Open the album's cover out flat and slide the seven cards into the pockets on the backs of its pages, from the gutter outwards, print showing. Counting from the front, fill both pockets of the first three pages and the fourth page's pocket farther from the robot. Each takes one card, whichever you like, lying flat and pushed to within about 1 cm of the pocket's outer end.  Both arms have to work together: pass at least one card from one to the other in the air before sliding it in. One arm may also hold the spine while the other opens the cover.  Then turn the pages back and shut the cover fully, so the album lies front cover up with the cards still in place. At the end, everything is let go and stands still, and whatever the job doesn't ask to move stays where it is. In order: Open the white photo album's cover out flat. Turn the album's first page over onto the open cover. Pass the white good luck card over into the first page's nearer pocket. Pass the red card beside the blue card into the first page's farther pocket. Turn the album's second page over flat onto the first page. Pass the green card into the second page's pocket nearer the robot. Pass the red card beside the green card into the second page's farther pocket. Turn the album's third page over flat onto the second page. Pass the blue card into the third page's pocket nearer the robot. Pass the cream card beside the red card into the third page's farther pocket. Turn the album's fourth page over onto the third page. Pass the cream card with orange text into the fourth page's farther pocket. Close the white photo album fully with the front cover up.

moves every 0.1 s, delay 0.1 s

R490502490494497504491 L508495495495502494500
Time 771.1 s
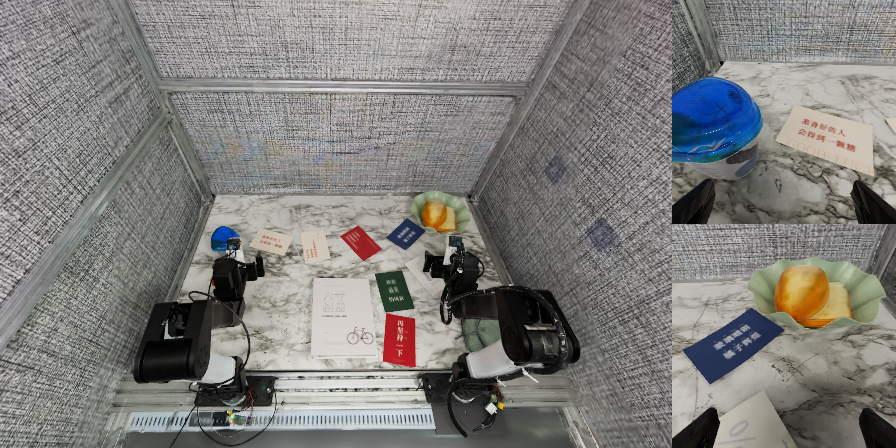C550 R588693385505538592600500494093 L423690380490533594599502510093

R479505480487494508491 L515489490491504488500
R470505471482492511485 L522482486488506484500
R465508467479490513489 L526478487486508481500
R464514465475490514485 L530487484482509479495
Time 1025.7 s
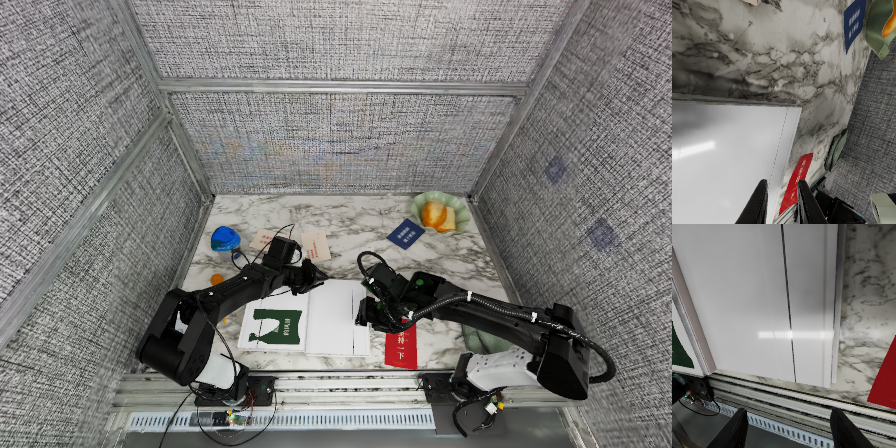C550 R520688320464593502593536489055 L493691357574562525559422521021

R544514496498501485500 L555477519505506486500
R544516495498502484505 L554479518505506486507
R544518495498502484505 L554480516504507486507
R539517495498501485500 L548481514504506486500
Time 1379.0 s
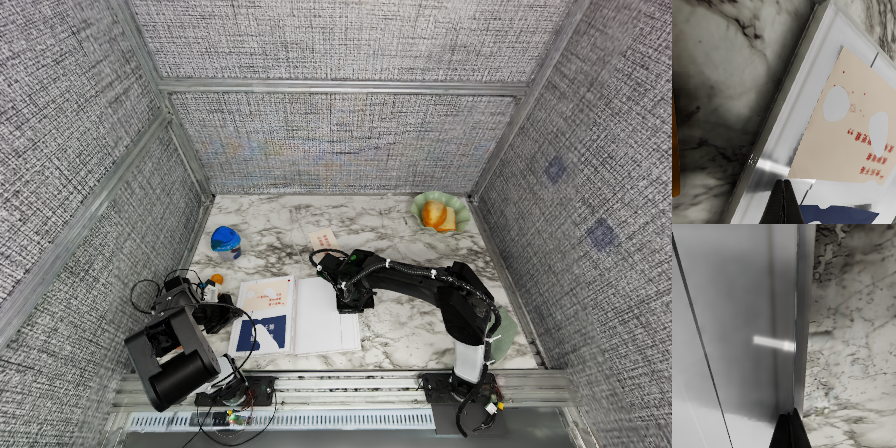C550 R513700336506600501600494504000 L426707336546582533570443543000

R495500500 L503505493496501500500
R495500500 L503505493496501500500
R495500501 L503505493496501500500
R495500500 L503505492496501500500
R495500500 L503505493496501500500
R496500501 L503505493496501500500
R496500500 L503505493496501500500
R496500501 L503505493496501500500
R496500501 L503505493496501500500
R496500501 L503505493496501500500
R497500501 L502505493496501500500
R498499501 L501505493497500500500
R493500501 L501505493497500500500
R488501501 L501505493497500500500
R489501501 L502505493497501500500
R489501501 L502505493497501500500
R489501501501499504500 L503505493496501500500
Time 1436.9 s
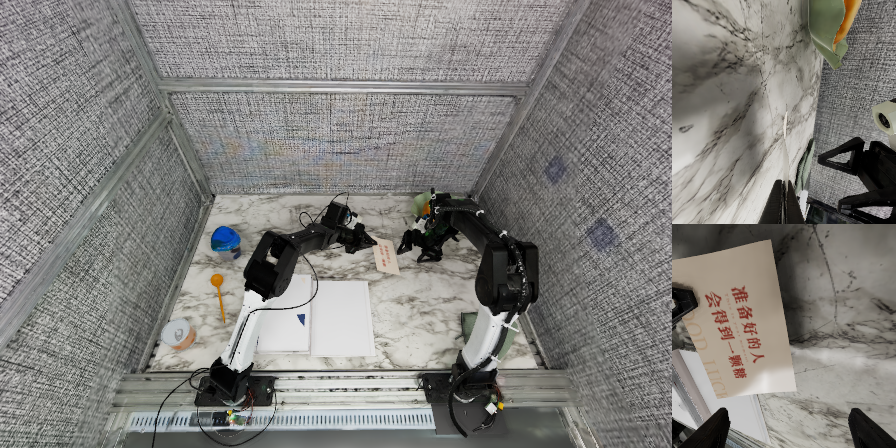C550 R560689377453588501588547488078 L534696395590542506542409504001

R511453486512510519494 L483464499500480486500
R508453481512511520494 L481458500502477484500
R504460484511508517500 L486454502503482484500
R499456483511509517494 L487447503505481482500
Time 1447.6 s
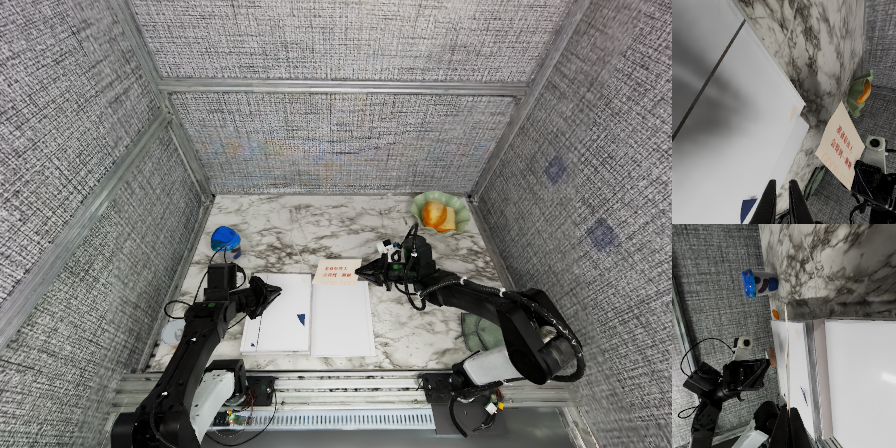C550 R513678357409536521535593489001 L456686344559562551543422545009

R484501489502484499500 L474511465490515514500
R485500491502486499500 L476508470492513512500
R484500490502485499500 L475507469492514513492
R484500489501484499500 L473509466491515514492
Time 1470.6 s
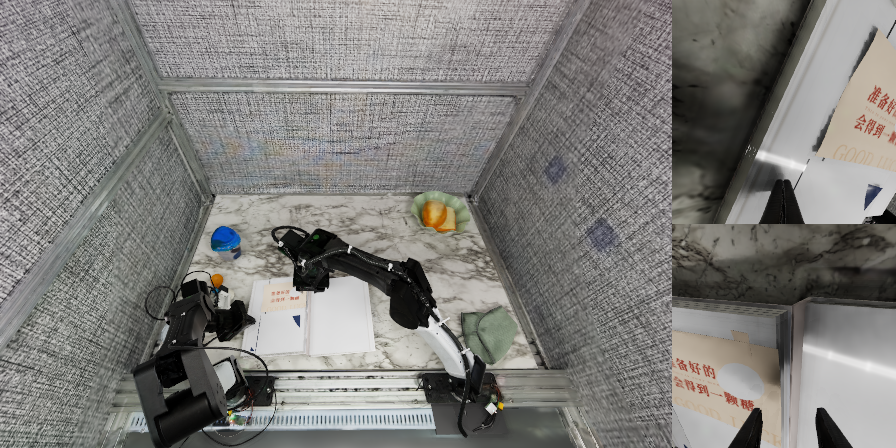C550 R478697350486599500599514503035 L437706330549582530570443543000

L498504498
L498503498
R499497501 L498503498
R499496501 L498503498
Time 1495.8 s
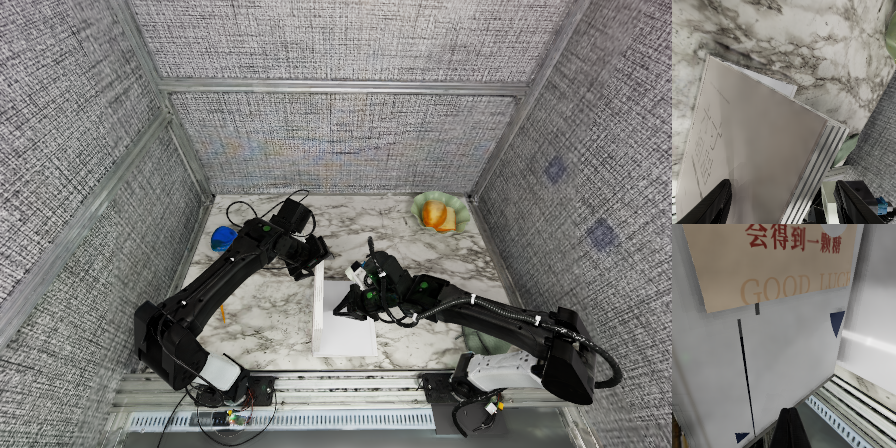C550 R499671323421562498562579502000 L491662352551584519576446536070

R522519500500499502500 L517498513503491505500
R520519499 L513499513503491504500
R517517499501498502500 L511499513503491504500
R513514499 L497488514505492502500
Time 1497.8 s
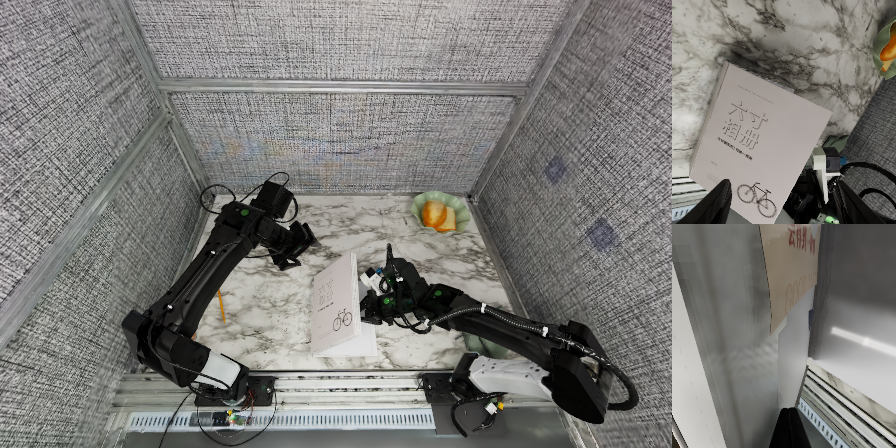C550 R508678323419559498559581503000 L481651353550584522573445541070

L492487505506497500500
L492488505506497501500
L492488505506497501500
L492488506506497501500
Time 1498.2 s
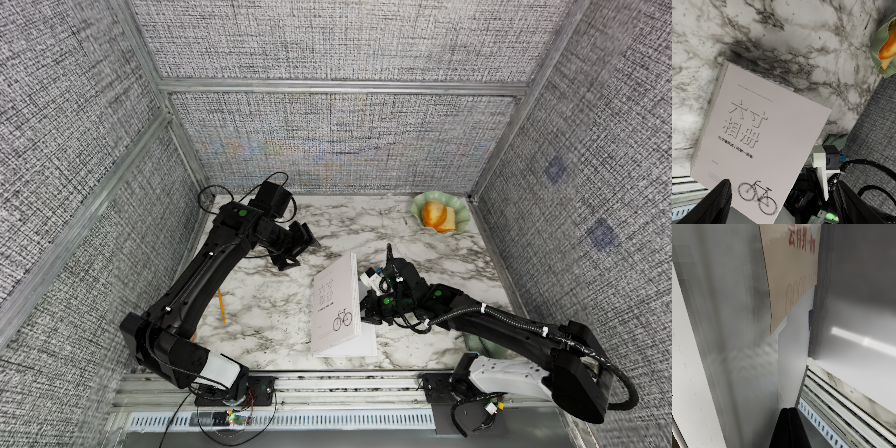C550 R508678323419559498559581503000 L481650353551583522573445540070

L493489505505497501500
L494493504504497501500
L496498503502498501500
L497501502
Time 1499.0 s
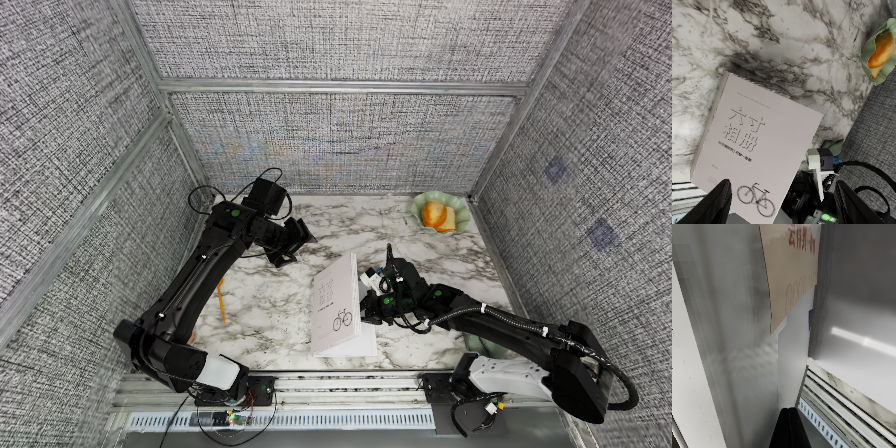C550 R508678323419559498559581503000 L479647354550582528572443539070

L501502500
L501502500
L501502500
L501502500
L501502500
L501502500
L500502500
R505507500
R510513500
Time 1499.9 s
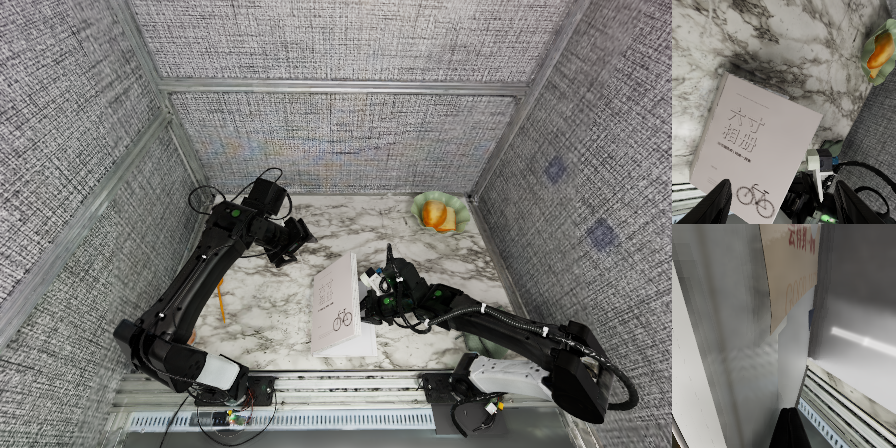C550 R509679323419559498559581502000 L479647355550582528572443539070

R514522501
R515526501
R513527502503498502500
R511527502504498503500
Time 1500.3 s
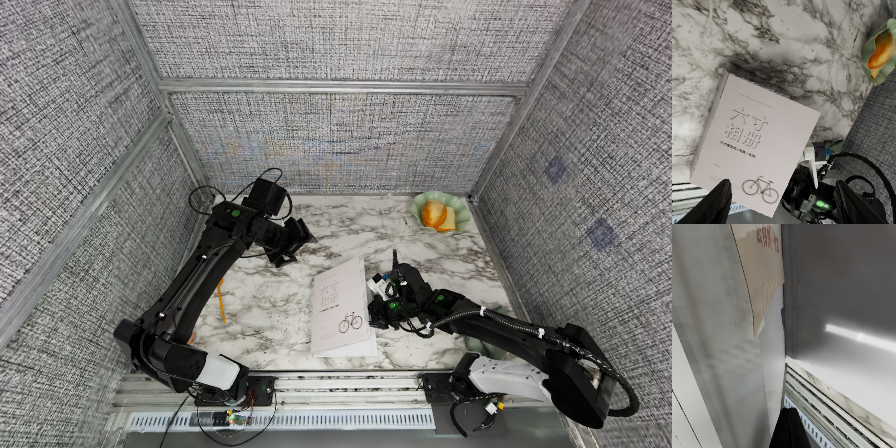C550 R514687323421561497561579498000 L479647355550582528572443539070

R507524503505497504500
R505524503505497504500
R502523504504496503500
R500520504504497503500
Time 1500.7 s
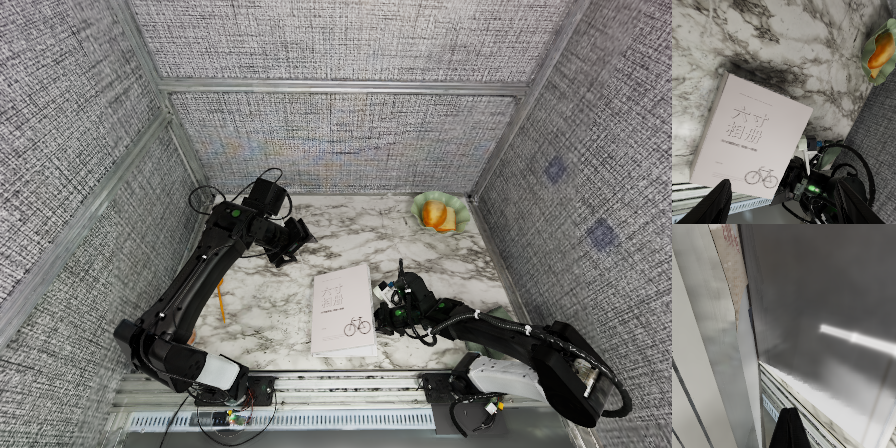C550 R519698322421561498561579497000 L479647355550582528572443539070

R498512504505497504500
R497509504505497504500
R497508504505497504500
R498508504504497503500
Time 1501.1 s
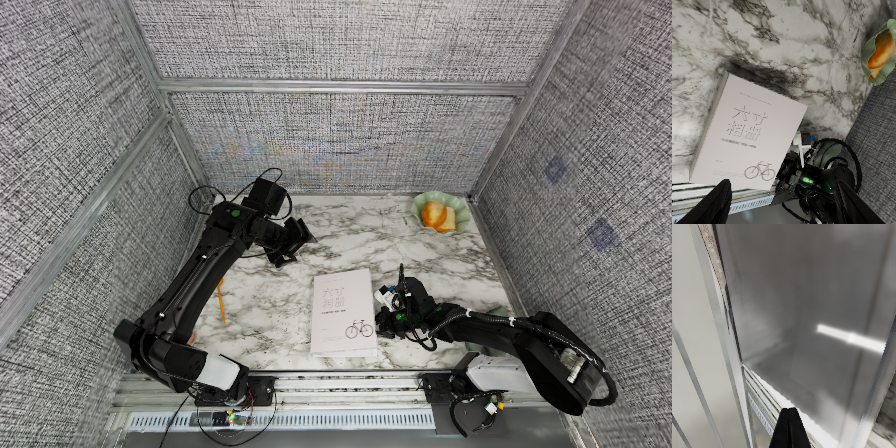C550 R521704322421561497561579498000 L479647355550582528572443539070

R498505503504498503500
R497504503504498502500
R498505503503498502500
R499507502503498502500
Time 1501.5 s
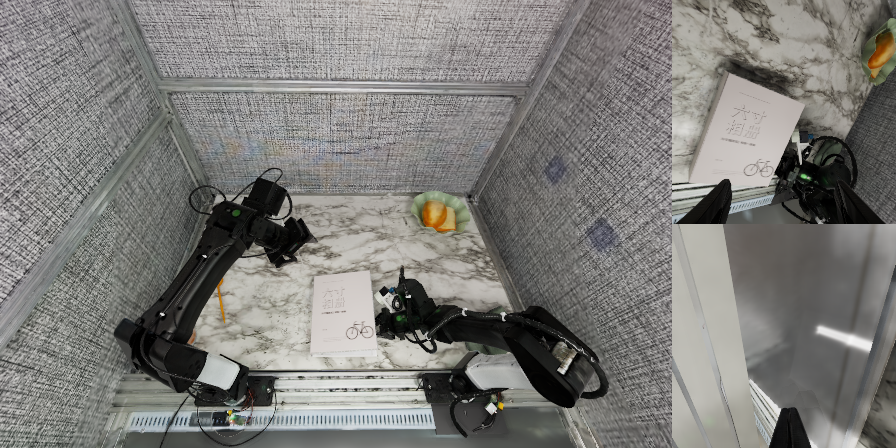C550 R521706323420560498560580499000 L479647355550582527572443539070

R499505502503498502500
R499503502503498502500
R499502502502498502500
R499502502502498501500
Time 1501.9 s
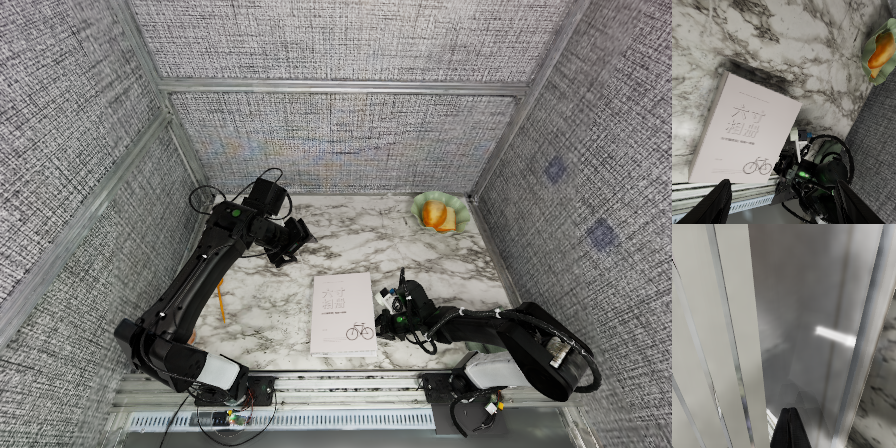C550 R522708323420560498560580499000 L479647355550582527572443539070

R499501501502498501500
R498500501502498501500
R498500501
R498500500
R498500500
R498500500
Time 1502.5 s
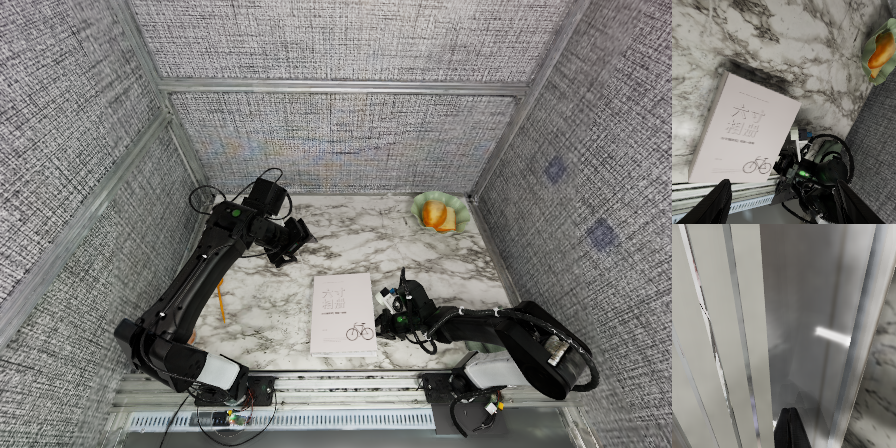C550 R522708323420560498560580500000 L479647355550582527572443539070

R498500501
R498499501
hold
R499498501
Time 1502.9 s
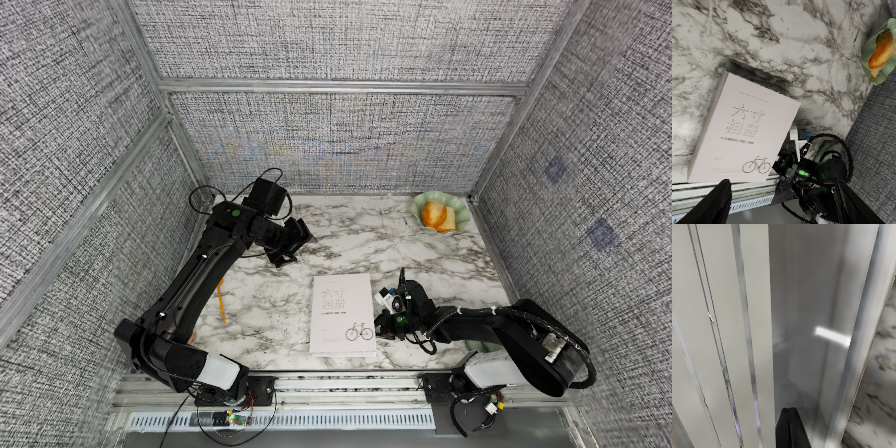C550 R522709323420560498560580501000 L479647355550582527572443539070

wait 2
R503499501
R507499500
R511500500
R514501499
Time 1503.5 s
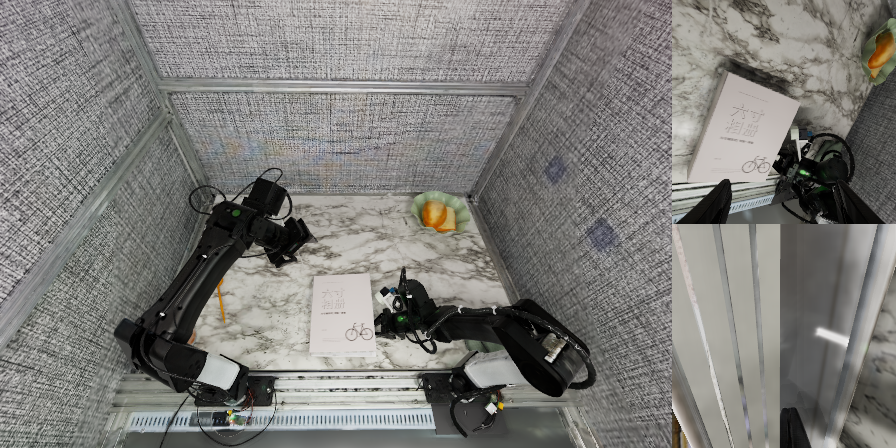C550 R522708324419559498559581502000 L479647355550582527572443539070

R516503496
R517504494
R517504492497499498500
R518504491497498498500
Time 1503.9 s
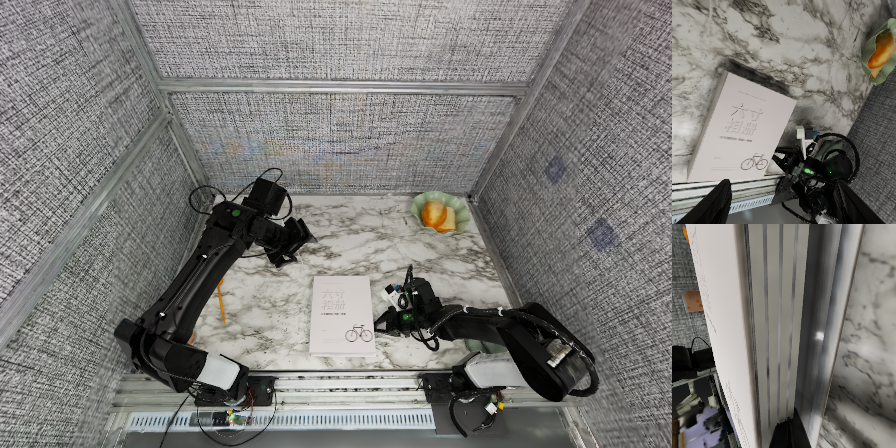C550 R527707326418558500558582503000 L479647355550582527572443539070

R519504491497498498500
R520505490496499497500
R522501489495499497500
R524497489495499497500
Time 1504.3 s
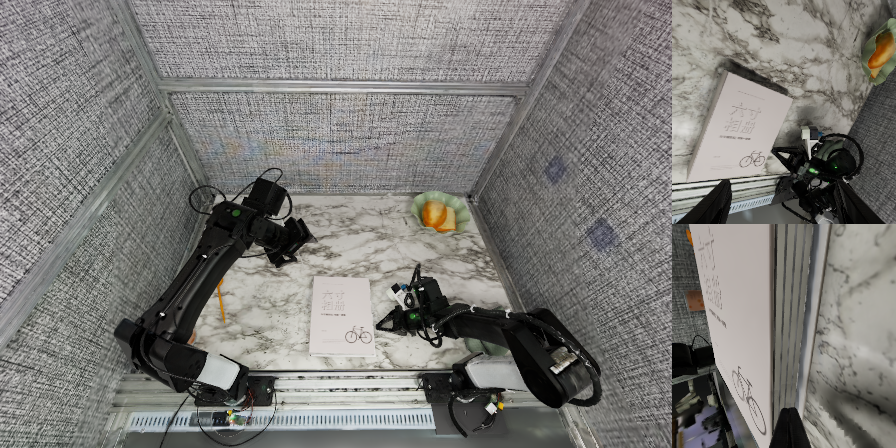C550 R531707326418557501557582505000 L479647355550582527572443539070

R525487489495498497514
R523477489495498498510
R520468487494497498530
R518464483492497498521
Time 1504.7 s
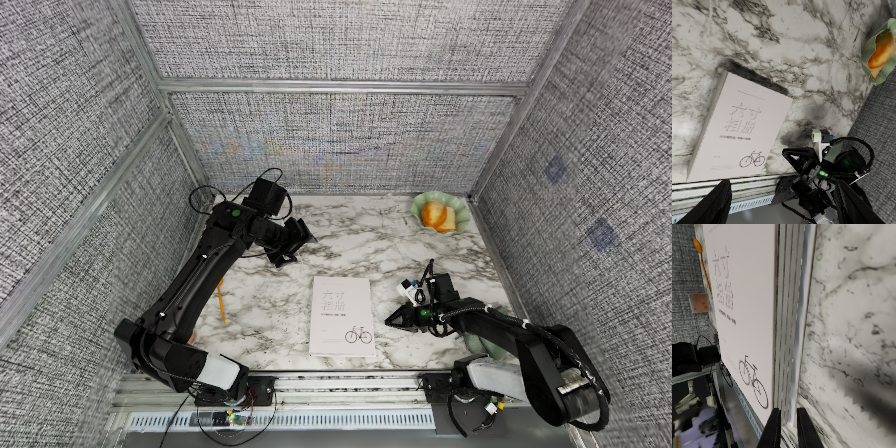C550 R538701328418557504558582506015 L479647355550582527572443539070

R514466480490497498536
R511469478489497498524
R507482477489498498513
R505492479490498498500
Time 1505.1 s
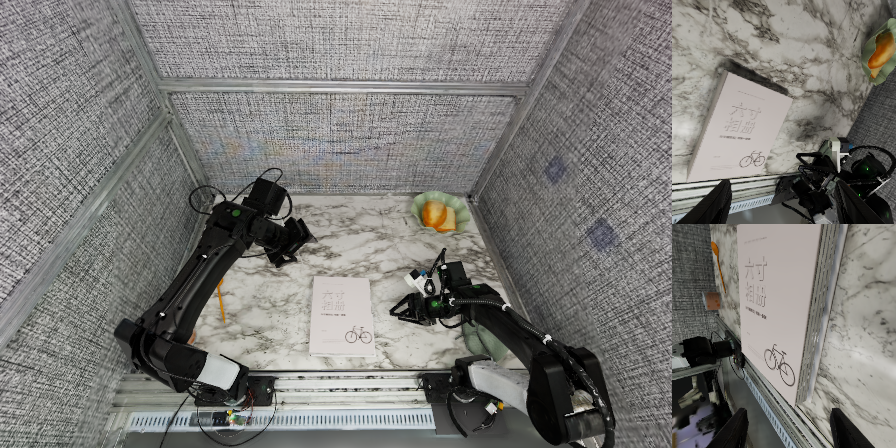C550 R541689329418558503558581508054 L479647355550582527572443539070

R503499482490499498500
R503500487492500498500
R502499490493500499500
R502498491494500499500
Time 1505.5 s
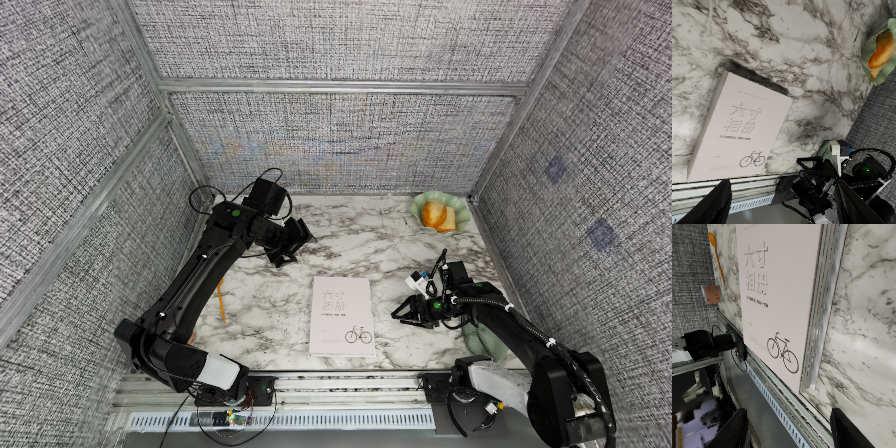C550 R542689326419558500558581506055 L479647355550582527572443539070

R502499493495501499500
R501500494496501499500
R501500496
R501500498
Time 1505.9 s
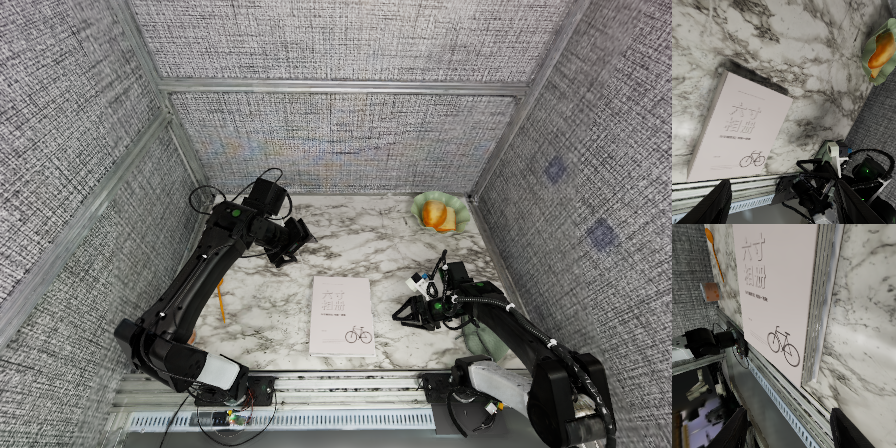C550 R542688324419559498559581503055 L479647355550582527572443539070

hold
hold
hold
hold
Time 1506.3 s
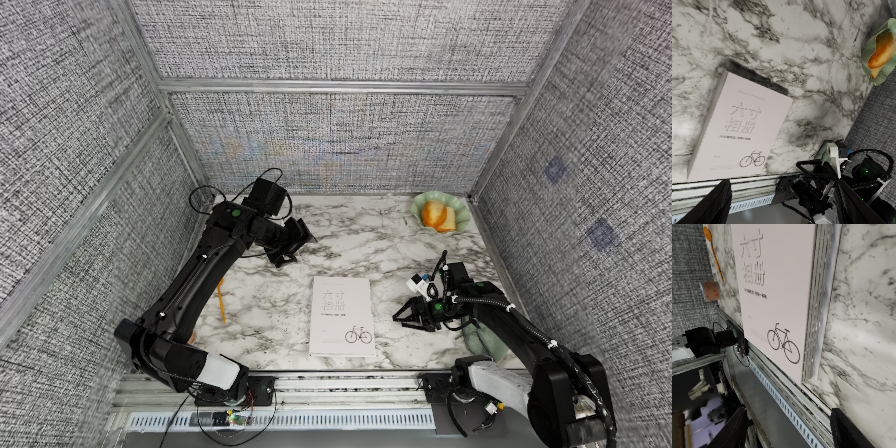C550 R542688323419559497559581502055 L479647355550582527572443539070

hold
hold
hold
hold
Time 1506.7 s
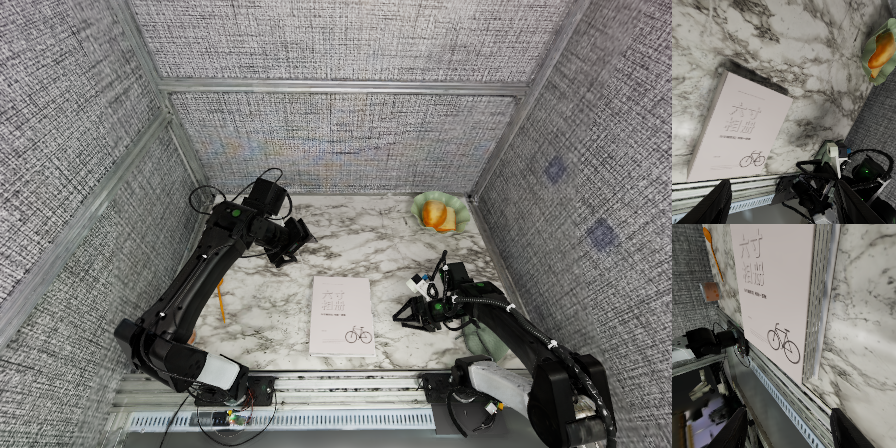C550 R542688323419559497559581501055 L479647355550582527572443539070

hold
hold
hold
hold
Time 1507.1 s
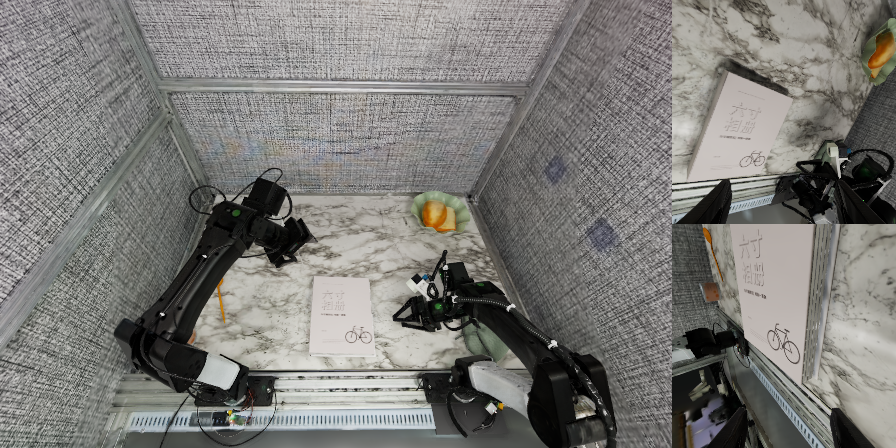C550 R542688324419559497559581501055 L479647355550582527572443539070

hold
hold
hold
hold
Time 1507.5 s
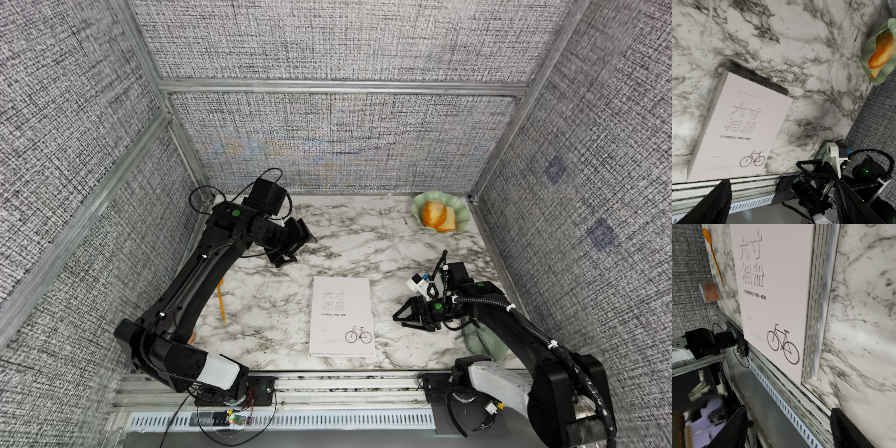C550 R543688324419559497559581501055 L479647355550582527572443539070

hold
hold
hold
hold
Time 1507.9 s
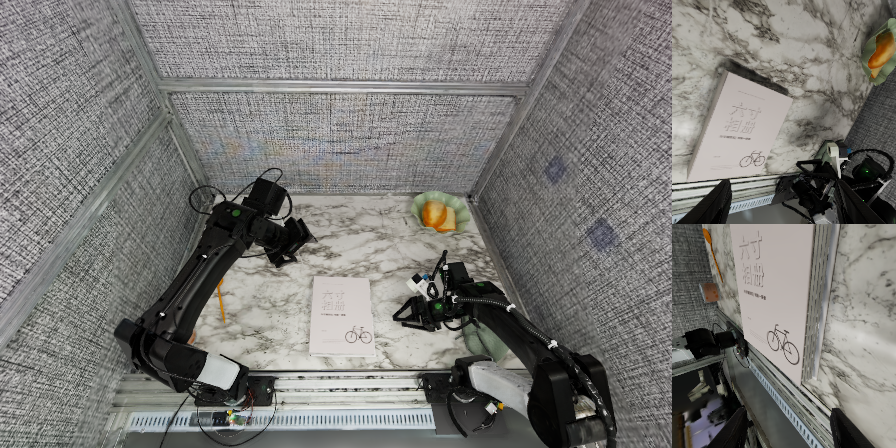C550 R543688324419559497559581501055 L479647355550582527572443539070

done
